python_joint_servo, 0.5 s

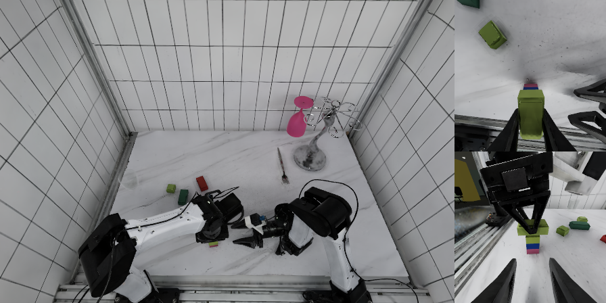R joints 35 126 28 86 -60 -9, 200 22 59, -12 99 -10, 99 12 -1, 50. L joints -52 88 58 -55 -9 -62, 187 104 82, 16 3 -99, 16 -99 0, 31. Camera -119 47 893, 64 1 -76, 1 -100 0
right.servo_j([0.610, 2.198, 0.486, 1.509, -1.047, -0.157])
right.gripper.move(0.050)
left.servo_j([-0.911, 1.541, 1.010, -0.968, -0.154, -1.074])
left.gripper.move(0.031)

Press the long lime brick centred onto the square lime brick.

left.servo_j([-0.913, 1.551, 0.988, -0.943, -0.156, -1.081])
left.gripper.move(0.000)
